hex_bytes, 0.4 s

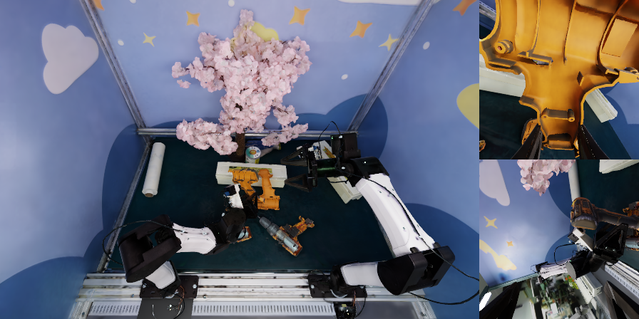R 161 536 394, -96 28 7, 27 95 -16, 93. L 55 724 413, 43 15 89, 75 -61 -26, 39. Camera 882, 1 77 64, 100 -1 0

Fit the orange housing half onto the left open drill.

80D7F48097FC7FE7EE06291BA5590431372C9ECB4B
